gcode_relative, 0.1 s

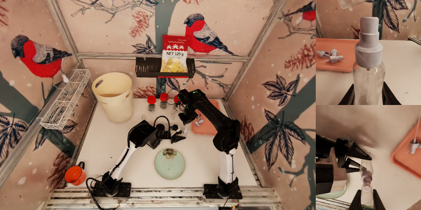R 350 -115 172, -1 0 -100, 48 -88 0, 16. L 333 -118 46, 6 -100 -5, -100 -6 -1, 36. Camera -153 78 916, 66 -1 -75, 1 -100 3

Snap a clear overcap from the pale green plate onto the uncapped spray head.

T1 G91 G1 X-0.4 Y-0.3 Z-0.4 A0.0 B0.0 C0.0 S0.8
T2 G91 G1 X0.7 Y-1.0 Z1.8 A-0.7 B-0.9 C-0.6 S13.9
